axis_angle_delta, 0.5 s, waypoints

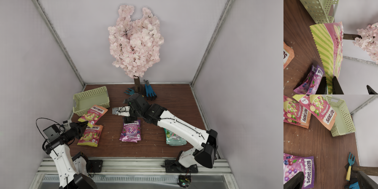R 245 47 284, 44 66 -61, 83 -4 56, 86. L 216 307 178, 82 -43 -38, 35 -15 93, 9. Camera -125 -71 871, 65 2 -76, 1 -100 -2

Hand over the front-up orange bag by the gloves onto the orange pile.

right position: 1.2 12.7 -1.4; rotation: -0.22 -0.71 0.67 40.8; gripper: 8.6
left position: 0.7 -1.5 0.9; rotation: -0.36 -0.21 0.91 0.6; gripper: 0.0
